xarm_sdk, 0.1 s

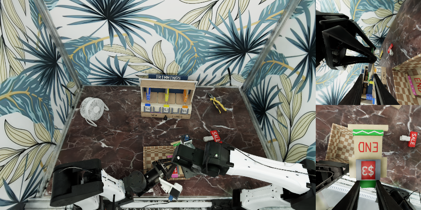R 129 -88 182, 33 7 -94, 31 -95 3, 31. L 145 -31 178, 55 -83 8, -7 -14 -99, 23. Camera -115 58 879, 62 -2 -78, -1 -100 2
right.set_servo_cartesian([128.9, -87.9, 181.6, 177.9, -19.8, 18.6])
right.set_gripper_position(294)
left.set_servo_cartesian([145.4, -30.6, 177.8, -85.6, -8.0, -147.2])
left.set_gripper_position(220)

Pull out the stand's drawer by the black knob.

right.set_servo_cartesian([125.0, -98.9, 178.5, 176.5, -18.6, 19.5])
right.set_gripper_position(195)
left.set_servo_cartesian([179.5, 0.6, 164.4, -89.8, -19.8, -138.7])
left.set_gripper_position(403)
